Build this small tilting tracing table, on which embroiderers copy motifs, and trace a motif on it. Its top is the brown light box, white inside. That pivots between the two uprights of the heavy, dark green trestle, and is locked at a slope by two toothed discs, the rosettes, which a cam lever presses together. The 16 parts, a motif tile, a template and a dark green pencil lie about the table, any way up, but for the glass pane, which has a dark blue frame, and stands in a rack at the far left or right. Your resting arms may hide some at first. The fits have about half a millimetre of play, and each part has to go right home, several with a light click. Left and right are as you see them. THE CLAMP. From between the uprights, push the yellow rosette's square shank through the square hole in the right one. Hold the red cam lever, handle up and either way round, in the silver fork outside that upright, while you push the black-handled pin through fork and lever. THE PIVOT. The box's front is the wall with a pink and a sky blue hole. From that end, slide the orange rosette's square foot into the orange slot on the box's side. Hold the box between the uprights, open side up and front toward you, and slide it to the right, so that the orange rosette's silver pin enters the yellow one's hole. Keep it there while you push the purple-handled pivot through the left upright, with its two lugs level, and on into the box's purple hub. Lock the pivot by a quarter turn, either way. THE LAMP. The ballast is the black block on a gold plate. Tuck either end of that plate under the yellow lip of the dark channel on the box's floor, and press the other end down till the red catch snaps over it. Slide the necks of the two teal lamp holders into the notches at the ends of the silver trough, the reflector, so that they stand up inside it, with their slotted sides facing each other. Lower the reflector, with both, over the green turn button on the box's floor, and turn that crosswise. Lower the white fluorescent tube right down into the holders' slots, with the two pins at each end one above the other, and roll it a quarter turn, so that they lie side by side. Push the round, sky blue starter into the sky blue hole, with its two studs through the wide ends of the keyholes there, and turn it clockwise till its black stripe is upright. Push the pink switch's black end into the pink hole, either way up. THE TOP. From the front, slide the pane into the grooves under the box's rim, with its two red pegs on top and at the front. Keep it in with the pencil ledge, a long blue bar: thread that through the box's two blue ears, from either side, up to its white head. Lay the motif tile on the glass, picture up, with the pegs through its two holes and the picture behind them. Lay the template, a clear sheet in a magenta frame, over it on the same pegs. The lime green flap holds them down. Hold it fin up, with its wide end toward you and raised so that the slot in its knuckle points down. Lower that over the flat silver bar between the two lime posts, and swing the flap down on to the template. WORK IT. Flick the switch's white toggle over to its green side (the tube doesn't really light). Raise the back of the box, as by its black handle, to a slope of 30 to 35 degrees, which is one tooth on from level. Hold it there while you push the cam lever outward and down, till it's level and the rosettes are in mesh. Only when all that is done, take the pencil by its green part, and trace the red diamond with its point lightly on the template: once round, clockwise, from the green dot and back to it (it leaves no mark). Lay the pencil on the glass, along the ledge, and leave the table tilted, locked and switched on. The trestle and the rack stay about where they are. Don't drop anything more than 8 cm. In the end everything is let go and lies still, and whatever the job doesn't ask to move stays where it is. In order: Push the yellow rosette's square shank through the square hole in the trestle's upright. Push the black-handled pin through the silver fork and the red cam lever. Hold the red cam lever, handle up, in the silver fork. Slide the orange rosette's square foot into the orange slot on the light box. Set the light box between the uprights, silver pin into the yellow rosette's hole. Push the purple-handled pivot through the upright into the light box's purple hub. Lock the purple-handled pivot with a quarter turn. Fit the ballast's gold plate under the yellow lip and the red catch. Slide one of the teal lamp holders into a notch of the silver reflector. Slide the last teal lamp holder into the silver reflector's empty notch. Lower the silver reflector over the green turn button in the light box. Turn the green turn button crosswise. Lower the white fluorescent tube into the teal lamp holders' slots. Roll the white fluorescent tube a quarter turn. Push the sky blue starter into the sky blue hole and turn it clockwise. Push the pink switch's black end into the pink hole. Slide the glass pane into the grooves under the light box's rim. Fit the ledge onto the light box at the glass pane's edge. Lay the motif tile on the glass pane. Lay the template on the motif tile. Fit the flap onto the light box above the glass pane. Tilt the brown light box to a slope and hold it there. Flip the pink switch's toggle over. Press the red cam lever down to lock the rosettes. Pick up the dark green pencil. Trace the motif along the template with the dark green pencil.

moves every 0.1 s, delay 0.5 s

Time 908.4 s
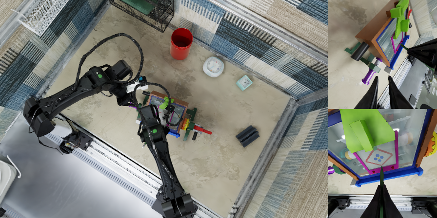C580 R491762276508597521581506441007 L469755301552579466526447419021

R494494514
R493493515503500500495
R493492517504500500495
R493492519505500500495
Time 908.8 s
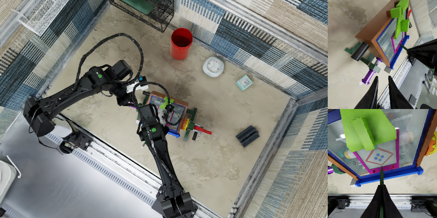C580 R491762276508598519581505441007 L469755301552579466526447419021

R493491519505500501495
R494491520506500501495
R494491520506500501495
R495491520507500501495
